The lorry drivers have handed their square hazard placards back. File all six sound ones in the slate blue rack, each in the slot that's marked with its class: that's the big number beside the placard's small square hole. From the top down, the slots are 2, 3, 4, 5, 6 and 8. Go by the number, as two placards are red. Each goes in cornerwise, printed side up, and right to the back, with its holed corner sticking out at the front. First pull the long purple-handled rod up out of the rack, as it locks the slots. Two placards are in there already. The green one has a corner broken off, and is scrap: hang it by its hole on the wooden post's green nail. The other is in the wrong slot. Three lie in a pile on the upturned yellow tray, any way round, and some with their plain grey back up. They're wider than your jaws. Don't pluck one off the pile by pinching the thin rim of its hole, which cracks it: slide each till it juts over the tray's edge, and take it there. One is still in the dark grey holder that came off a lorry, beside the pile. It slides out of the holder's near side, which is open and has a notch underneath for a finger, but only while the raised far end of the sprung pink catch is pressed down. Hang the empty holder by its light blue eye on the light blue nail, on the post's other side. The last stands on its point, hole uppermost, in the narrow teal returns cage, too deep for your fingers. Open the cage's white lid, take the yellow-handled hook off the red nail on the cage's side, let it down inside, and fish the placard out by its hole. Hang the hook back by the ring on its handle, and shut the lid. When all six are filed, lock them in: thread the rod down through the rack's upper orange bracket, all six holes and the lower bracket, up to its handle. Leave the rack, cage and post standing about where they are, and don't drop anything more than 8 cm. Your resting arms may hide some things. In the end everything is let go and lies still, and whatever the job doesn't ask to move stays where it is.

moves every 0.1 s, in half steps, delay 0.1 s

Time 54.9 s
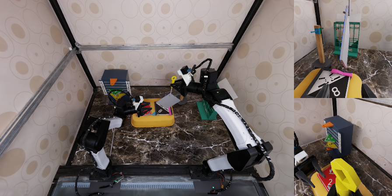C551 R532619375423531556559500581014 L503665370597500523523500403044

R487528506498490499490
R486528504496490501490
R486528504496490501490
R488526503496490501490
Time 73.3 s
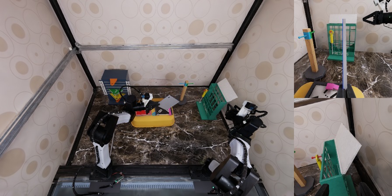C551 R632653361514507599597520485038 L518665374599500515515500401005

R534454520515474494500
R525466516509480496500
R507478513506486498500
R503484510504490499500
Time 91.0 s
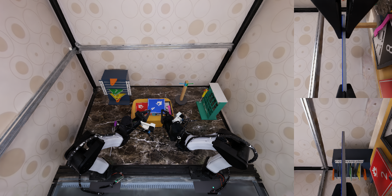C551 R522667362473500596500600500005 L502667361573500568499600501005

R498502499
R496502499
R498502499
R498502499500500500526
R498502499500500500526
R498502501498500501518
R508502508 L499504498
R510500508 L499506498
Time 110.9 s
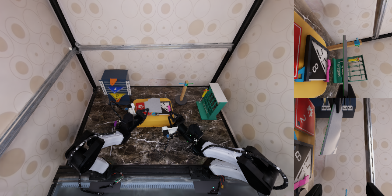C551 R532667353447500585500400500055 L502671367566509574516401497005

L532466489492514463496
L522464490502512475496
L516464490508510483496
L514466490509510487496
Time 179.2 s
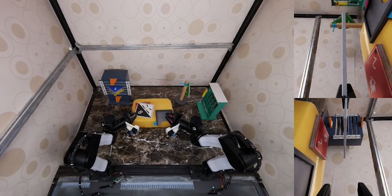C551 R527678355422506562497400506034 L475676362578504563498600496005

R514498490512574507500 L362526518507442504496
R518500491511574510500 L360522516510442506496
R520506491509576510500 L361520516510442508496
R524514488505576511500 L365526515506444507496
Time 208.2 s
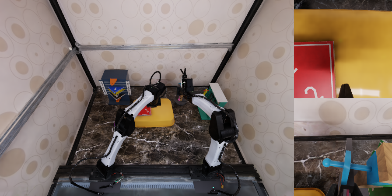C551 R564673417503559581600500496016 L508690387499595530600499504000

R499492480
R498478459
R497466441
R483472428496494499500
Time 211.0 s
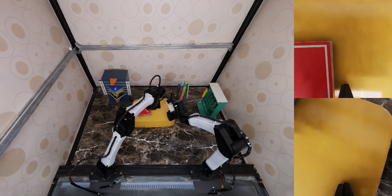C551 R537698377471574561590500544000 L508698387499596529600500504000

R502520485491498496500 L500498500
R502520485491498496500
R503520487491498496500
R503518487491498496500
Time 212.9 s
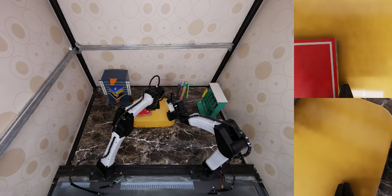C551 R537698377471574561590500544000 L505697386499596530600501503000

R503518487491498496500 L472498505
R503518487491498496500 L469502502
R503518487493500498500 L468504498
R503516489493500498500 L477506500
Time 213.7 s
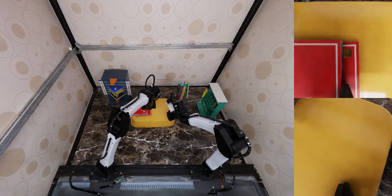C551 R537698377471574561590500544000 L500696387499595531600500503000

R503516489493500498500 L515484500
R503516489493498498500 L508498500
R503516489493500498500 L504520493492498502500
R503516489493500498500 L501536489488498503500
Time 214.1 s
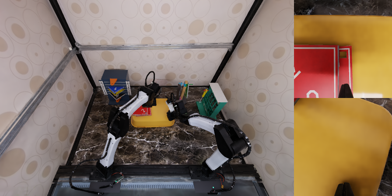C551 R537698377471574561590500544000 L501690388501594534600498503000

R503516489493500498500 L502536491490498503500
R503516489493500498500 L504536491490498503500
R503516489493500498500 L504536491490498503500
R503516489493500498500 L504534491490500503500
R503516489493500498500 L504530491490500503500
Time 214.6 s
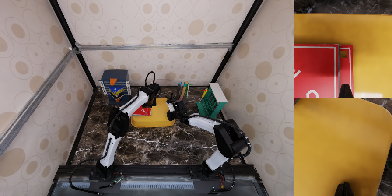C551 R537698377471574561590500544000 L501692388500595532600499504000

R503516489493500498500 L504518493494500502500
R503516489493500498500 L503504495
R503516489493500498500 L504496499
R503516489493500498500 L502494499
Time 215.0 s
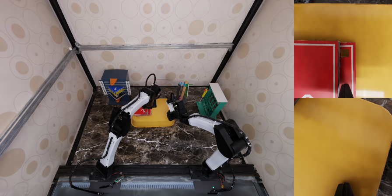C551 R537698377471574561590500544000 L501695387499596529600500504000

R503516489493500498500 L502494501
R503516489493500498500 L501494502
R503516489493500498500 L501494502
R503516489493500498500 L501494502
R503516489493500498500 L501494502
R503516489493500498500 L501494502
R503516489493500498500 L501494502
R503516489493500498500 L501494502
R503516489493500498500 L497498503
R503516489493500498500 L492498502
R503516489493500498500 L484500502
R503516489493500498500 L478500502
R503516489493500498500 L473496501
R503516489493500498500 L472484503505502497500
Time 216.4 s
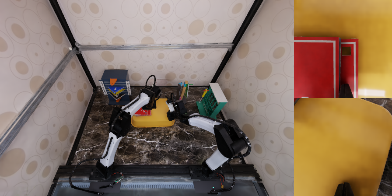C551 R537698377471574561590500544000 L500697386498596528600501504000

R503516489493500498500 L474482505
R503516489493500498500 L479482508
R503516489493500498500 L486484510
R503516489493500498500 L487484507
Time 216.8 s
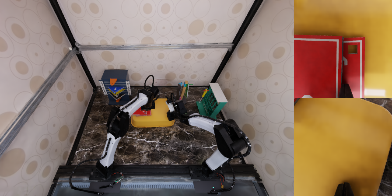C551 R537698377471574561590500544000 L498697386499596528600500503000

R503516489493500498500 L487484507
R503516489493500498500 L487486507
R503516489493500498500 L489486507
R503516489493500498500 L493488504
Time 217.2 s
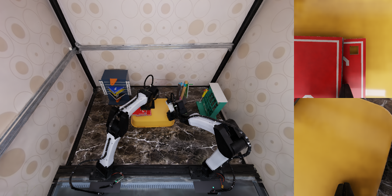C551 R537698377471574561590500544000 L497696386499596529600500503000

R503516489493500498500 L497494503
R503516489493500498500
R503516489493500498500
R503516489493500498500
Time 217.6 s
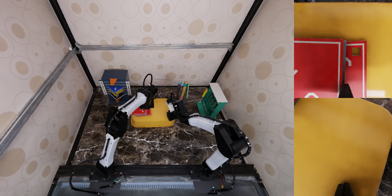C551 R537698377471574561590500544000 L497695387500595530600499503000

R503516489493500498500
R503516489493500498500
R503516489493500498500 L506502500
R503516489493500498500 L512502499
R503516489493500498500 L515504500
R503516489493500498500 L513504503
R503516489493500498500 L503504505
R503516489493500498500 L497506503
R503516489493500498500 L486506502
R503516489493500498500 L477506500
R503516489493500498500 L483504498
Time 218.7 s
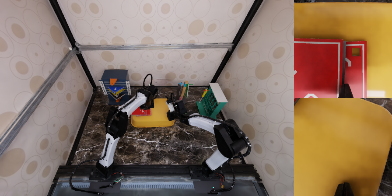C551 R537698377471574561590500544000 L496696386500596529600500503000

R503516489493500498500 L486496502
R503516489493500498500 L495494503
R503516489493500498500 L498496501
R503516489493500498500 L498496501
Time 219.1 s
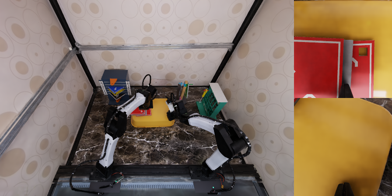C551 R537698377471574561590500544000 L495696386499595530600500503000

R503516489493500498500
R503516489493500498500
R503516489493500498500
R503516489493500498500
R503516489493500498500
R503516489493500498500
R503516489493500498500
R503516489493500498500
R503516489493500498500 L492500500
R503516489493500498500 L482500501
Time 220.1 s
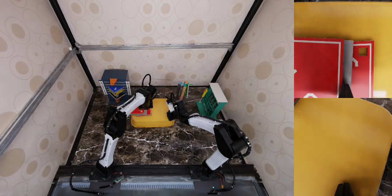C551 R537698377471574561590500544000 L494695386500595530600500503000

R503516489493500498500 L473500499
R503516489493500498500 L469500500
R503516489493500498500 L482500501
R503516489493500498500 L494500502
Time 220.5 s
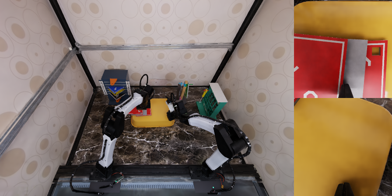C551 R537698377471574561590500544000 L489695386499595530600500504000

R503516489493500498500 L504504501
R503516489493500498500 L506504498
R503516489493500498500 L506504498
R503516489493500498500 L506502498
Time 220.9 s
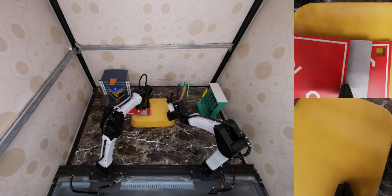C551 R537698377471574561590500544000 L489695386499595530600500504000

R503516489493500498500 L506502498
R503516489493500498500 L506502498
R503516489493500498500 L506502498
R503516489493500498500 L504502499
R503516489493500498500
R503516489493500498500
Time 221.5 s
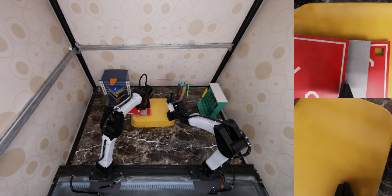C551 R537698377471574561590500544000 L489695386500595530600499503000

R503516489493500498500
R503516489493500498500 L512492497498500501500
R503516489493500498500 L523482494496498501500
R503516489493500498500 L531448494500496492514
R503516489493500498500 L539424492503496481508
R503516489493500498500 L530418471506492459524
R503516489493500498500 L517404456511488439518
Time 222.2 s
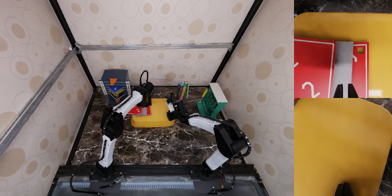C551 R537698377471574561590500544000 L494687386507595532600491504016

R503516489493500498500 L499402451517486425521
R503516489493500498500 L491410467522486418511
R503516489493500498500 L479440485522486418506
R503516489493500498500 L479464491520488420500
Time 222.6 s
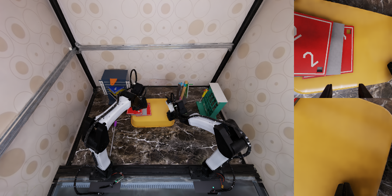C551 R537698377471574561590500544000 L488674375536584540590458509037

R503516489493500498500 L477476492521492422500
R503516489493500498500 L476470494525492421500
R503516489493500498500 L472462497529494420500
R503516489493500498500 L468460498531494421500
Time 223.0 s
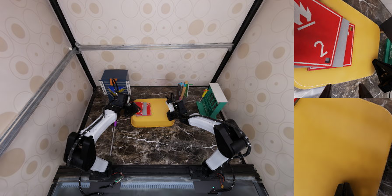C551 R537698377471574561590500544000 L479678369557566548569429515037

R503516489493500498500 L467462499530496426500
R503516489493500498500 L463464500532498432500
R503516489493500498500 L461468502531500438500
R503516489493500498500 L459472501533502444500
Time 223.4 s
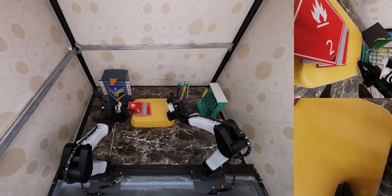C551 R537698377471574561590500544000 L469681366570541558542410514037

R503516489493500498500 L457478503532504450500
R503516489493500498500 L456490505530506457500
R503516489493500498500 L453504508526506464500
R503516489493500498500 L453508510527506470500
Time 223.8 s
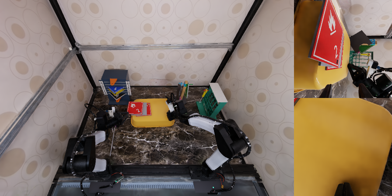C551 R537698377471574561590500544000 L460687366574521564519402510037

R503516489493500498500 L454514512524504475500
R503516489493500498500 L454522512521502478500
R503516489493500498500 L481514524517502485500
R503516489493500498500 L511504534514502492500
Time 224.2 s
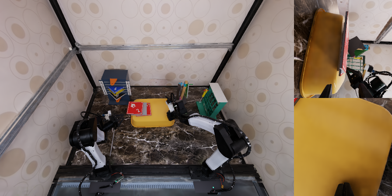C551 R537698377471574561590500544000 L452696369574511567506401511037

R503516489493500498500 L526484537516504498500
R503516489493500498500 L526482537515504500500
R503516489493500498500 L511492524508500500500
R503516489493500498500 L503500518
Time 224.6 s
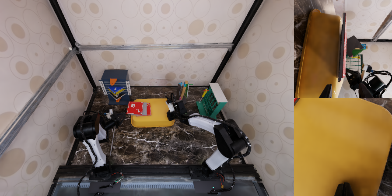C551 R537698377471574561590500544000 L456694372576507564506400504037

R503516489493500498500 L499504513
R503516489493500498500 L499502513
R503516489493500498500 L501502512
R503516489493500498500 L501502512
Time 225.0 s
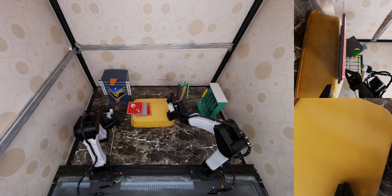C551 R537698377471574561590500544000 L456694373576507565506400504037

R503516489493500498500 L500502508
R503516489493500498500 L500500506
R503516489493500498500
R503516489493500498500
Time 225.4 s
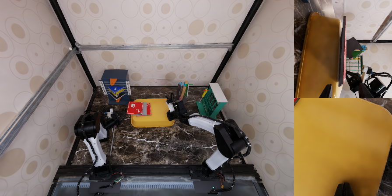C551 R537698377471574561590500544000 L456695374576506565505400503037

R503516489493500498500
R503516489493500498500
R503516489493500498500
R503516489493500498500 L508502508
R503516489493500498500 L517504516498498501500
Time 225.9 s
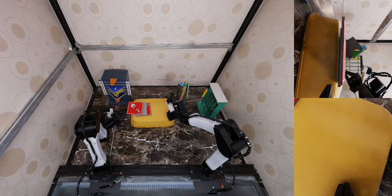C551 R537698377471574561590500544000 L456695374576506565505400503037

R503516489493500498500 L524504521
R503516489493500498500 L525506522
R503516489493500498500 L523510523498498499488
R503516489493500498500 L523514523496498499488
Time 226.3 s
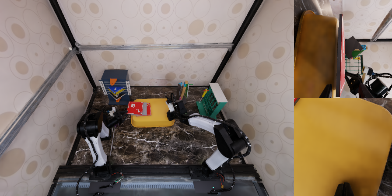C551 R537698377471574561590500544000 L461695377576506564506400502032

R503516489493500498500 L514510515496498499494
R503516489493500498500 L504504509
R503516489493500498500 L497502505
R503516489493500498500 L495502503
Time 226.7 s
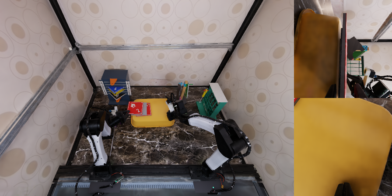C551 R537698377471574561590500544000 L463696379576506564506400503026

R503516489493500498500 L496502501
R503516489493500498500 L496504501
R503516489493500498500 L496504501
R503516489493500498500
R503516489493500498500
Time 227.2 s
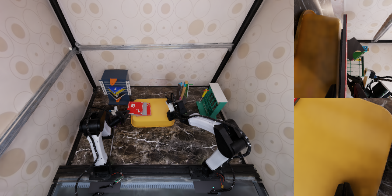C551 R537698377471574561590500544000 L463696379576506564506400503026

R503516489493500498500
R503516489493500498500
R503516489493500498500
R503516489493500498500
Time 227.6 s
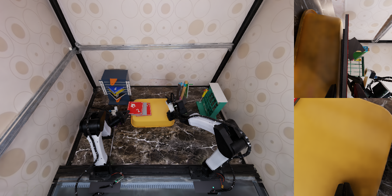C551 R537698377471574561590500544000 L463696379576507564505400504026

R506506484491500496500 L500498500502500499483
R507496480488500495500 L500498500502500499483
R505468478487498497500 L502472499498500499482
R505442480489498499500 L501446498495502497491
